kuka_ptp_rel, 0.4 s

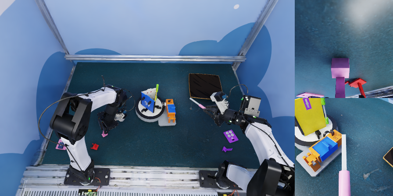R joints -14 64 36 -24 -52 -43, 286 -246 166, 58 65 -49, 74 -68 -3, 11. L joints -22 106 66 -74 -12 25, 217 258 55, -30 35 -89, -76 -65 0, 25. Camera -123 27 847, 57 2 -82, 2 -100 0

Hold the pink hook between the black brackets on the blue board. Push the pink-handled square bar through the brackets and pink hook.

R: GRIP(0.0)
L: PTP_REL {A1 0.50, A2 0.22, A3 -2.12, A4 2.45, A5 -0.20, A6 0.45}
L: GRIP(26.1)
